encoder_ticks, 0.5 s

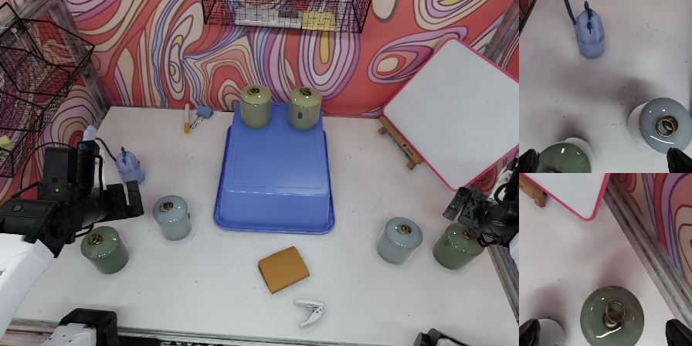R joints -24 62 49 -40 1 2, 268 -428 162, 56 -27 -78, -46 -89 -2, 93. L joints -1 47 46 -47 -8 -11, 247 319 181, 66 12 -74, 21 -98 3, 93. Camera -123 -3 736, 64 4 -77, 6 -100 0
1777,2748,2608,1596,2061,2076,93,2032,2585,2572,1512,1957,1926,93

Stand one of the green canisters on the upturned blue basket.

1744,2754,2596,1576,2052,2048,94,2142,2533,2525,1451,2003,1992,94
